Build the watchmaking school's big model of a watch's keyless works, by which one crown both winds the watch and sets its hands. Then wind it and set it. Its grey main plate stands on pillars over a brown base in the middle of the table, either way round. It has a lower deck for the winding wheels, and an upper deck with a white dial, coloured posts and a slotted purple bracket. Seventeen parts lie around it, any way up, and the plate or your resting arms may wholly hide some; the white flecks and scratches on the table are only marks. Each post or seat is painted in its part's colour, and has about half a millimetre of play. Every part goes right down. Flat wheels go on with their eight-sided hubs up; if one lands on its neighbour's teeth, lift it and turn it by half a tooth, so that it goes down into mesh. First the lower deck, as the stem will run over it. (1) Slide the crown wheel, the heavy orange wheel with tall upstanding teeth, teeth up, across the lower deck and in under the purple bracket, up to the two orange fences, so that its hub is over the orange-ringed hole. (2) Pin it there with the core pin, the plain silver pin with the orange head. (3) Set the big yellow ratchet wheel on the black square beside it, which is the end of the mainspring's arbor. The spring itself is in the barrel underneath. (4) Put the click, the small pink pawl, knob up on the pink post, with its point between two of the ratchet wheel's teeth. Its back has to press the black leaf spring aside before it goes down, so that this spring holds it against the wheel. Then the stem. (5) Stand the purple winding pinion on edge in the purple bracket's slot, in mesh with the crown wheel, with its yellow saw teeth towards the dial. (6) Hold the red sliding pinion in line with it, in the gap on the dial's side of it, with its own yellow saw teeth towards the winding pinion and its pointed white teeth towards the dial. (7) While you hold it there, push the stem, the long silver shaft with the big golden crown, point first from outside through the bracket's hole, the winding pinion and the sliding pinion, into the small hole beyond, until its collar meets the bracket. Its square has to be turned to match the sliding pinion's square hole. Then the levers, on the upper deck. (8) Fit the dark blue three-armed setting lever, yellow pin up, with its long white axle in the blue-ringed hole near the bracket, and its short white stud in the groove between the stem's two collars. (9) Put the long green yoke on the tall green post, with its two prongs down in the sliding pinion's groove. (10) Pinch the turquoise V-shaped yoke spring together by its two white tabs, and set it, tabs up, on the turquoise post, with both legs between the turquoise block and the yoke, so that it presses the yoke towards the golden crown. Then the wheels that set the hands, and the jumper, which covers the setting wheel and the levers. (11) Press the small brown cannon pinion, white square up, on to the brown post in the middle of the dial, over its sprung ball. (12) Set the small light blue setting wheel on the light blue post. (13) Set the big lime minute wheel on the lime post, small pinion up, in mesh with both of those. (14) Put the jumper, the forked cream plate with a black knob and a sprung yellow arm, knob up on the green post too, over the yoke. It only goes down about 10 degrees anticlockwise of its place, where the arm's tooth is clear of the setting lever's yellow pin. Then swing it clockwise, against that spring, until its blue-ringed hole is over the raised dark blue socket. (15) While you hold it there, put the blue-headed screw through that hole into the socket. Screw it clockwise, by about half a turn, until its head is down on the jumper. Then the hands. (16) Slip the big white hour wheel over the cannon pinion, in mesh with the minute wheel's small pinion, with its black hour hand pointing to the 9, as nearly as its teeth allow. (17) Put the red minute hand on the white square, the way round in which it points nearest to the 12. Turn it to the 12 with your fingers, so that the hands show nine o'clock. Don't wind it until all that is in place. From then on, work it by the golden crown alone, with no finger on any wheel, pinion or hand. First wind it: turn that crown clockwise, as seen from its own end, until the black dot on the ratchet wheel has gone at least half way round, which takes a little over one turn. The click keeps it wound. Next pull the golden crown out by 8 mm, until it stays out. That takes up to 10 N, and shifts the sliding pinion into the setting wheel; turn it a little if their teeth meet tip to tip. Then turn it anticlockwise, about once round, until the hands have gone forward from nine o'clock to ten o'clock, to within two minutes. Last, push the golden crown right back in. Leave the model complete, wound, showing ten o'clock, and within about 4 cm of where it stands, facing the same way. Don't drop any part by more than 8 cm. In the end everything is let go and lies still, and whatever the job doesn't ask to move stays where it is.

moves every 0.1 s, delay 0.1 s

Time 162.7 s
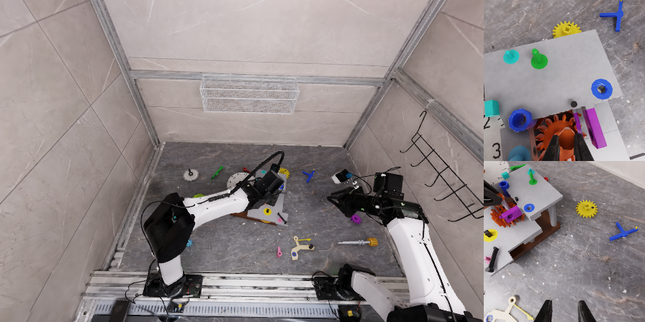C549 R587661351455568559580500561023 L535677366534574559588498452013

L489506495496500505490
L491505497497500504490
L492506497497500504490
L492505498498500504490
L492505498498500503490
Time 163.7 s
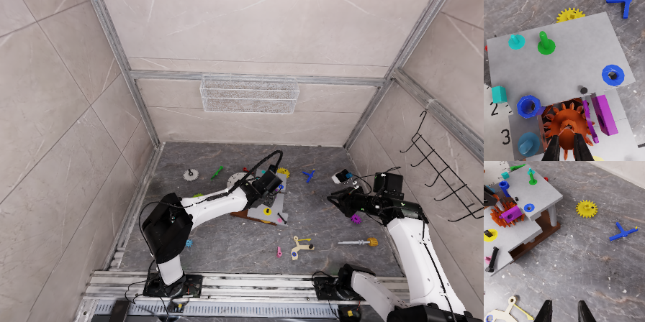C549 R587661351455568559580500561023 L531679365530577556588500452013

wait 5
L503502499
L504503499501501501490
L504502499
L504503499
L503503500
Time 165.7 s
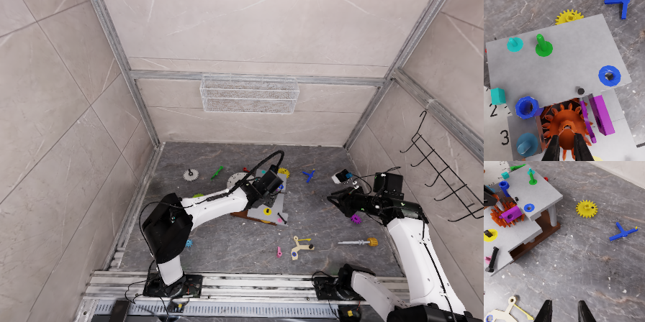C549 R587661351455568559580500561023 L532678365531576557587501452013

L500503500
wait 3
L499501501
L498501502
L499503502499499500490
L499504502
L499505502
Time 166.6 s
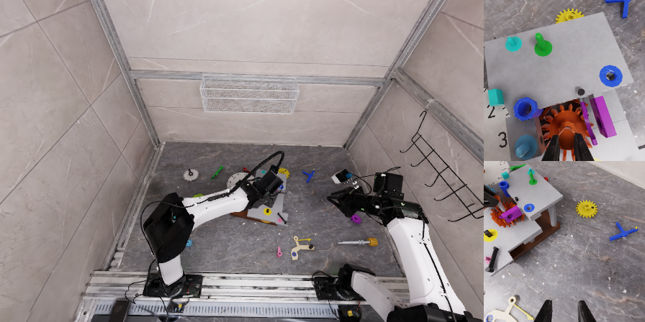C549 R587661351455568559580500561023 L532680365530577556587502451013

L499504502499499501490
L499504502
L499504502
L499504502499499500490
L499503502
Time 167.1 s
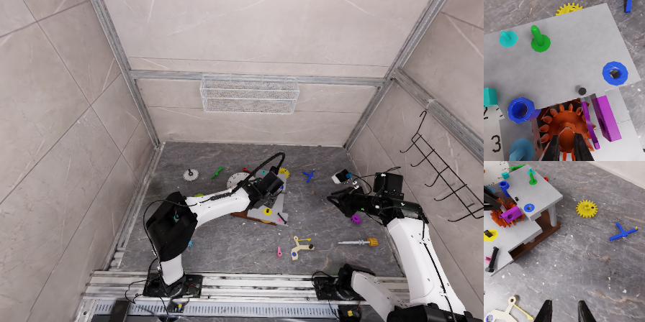C549 R587661351455568559580500561023 L532682365529578556587502451013

L499503502
L499502502
L499502502
L499502502
L499502502
L499502501
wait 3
L500502500501500498490
L499504501502499496490
L500506501502500497490
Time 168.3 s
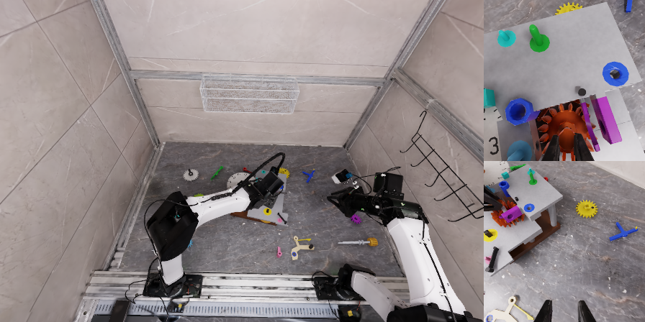C549 R587661351455568559580500561023 L533682365530577556587501451013

L499506500
L499504501
L499507500
L499508500
L499509501
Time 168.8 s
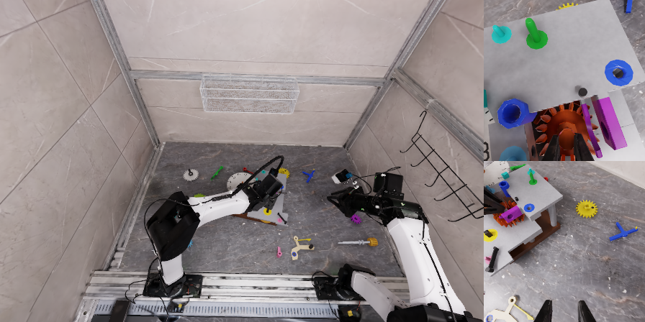C549 R587661351455568559580500561023 L533685365531576557587501452013

L499511501
L499511500
L499508500
L500506501
L500506501
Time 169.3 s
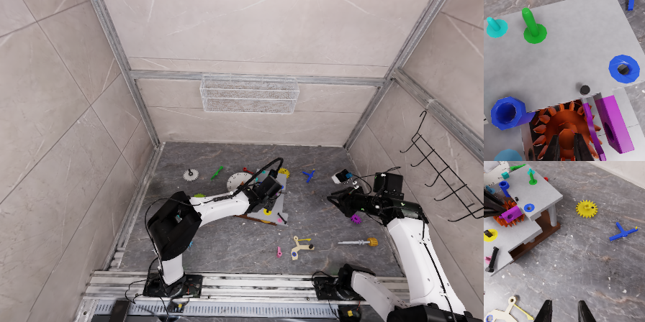C549 R587661351455568559580500561023 L533686365531576557588501452013

L500506501
L500506500
L500506501
L500506500
L500506500
L500506500
L500506500
L499506501
L500506500
L500506500
L500506499
L501506497
L501506498
L501506498
L501505498499500499514
L501504498499500499508
L501504497499501499506
L498503496
L497503495
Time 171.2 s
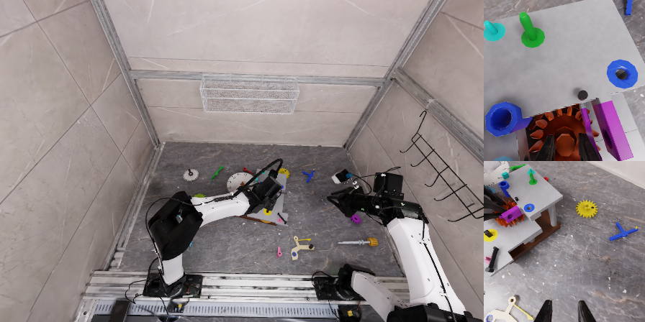C549 R587661351455568559580500561023 L534687366532575558588500452022

L497502495
L496502495498500502500
L496502495498500502500
L496502495498500502500
L496502496
L496501497
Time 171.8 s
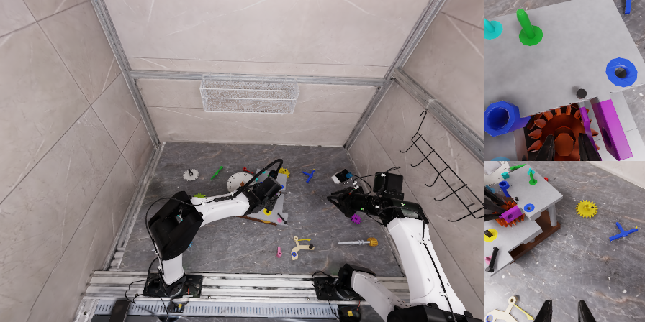C549 R587661351455568559580500561023 L533687365532576557587500451022

L498500498
L499499498
L498499498
L498499499
L498499499
L498499499
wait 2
